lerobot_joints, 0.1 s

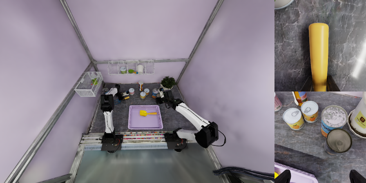R joints 23 72 57 -31 5 5, 339 -184 190, 68 17 -71, 25 -97 1, 88. L joints -1 129 100 -53 18 66, 459 241 16, 11 -32 -94, -93 -36 2, 18. Camera -121 59 877, 63 -1 -77, -2 -100 -1
{"right_j1.pos": 22.7, "right_j2.pos": 71.8, "right_j3.pos": 57.5, "right_j4.pos": -31.3, "right_j5.pos": 5.5, "right_j6.pos": 4.8, "right_grip.pos": 100, "left_j1.pos": -1.4, "left_j2.pos": 129.3, "left_j3.pos": 99.5, "left_j4.pos": -52.8, "left_j5.pos": 18.4, "left_j6.pos": 66.0, "left_grip.pos": 20}

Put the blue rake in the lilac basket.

{"right_j1.pos": 22.6, "right_j2.pos": 71.8, "right_j3.pos": 57.5, "right_j4.pos": -31.6, "right_j5.pos": 5.3, "right_j6.pos": 4.7, "right_grip.pos": 100, "left_j1.pos": -1.2, "left_j2.pos": 128.6, "left_j3.pos": 99.4, "left_j4.pos": -52.9, "left_j5.pos": 18.4, "left_j6.pos": 66.2, "left_grip.pos": 6}
